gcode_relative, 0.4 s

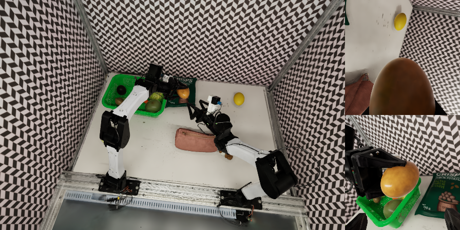R 382 -36 239, 78 63 -1, 56 -70 -44, 84. L 451 33 240, 22 -88 -43, 28 -36 89, 49. Camera -129 42 978, 51 3 -86, 10 -99 2

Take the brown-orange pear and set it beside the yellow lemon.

T1 G91 G1 X29.2 Y27.0 Z0.7 A0.0 B0.0 C0.0 S84.4
T2 G91 G1 X0.0 Y0.0 Z0.0 A0.0 B0.0 C0.0 S6.2
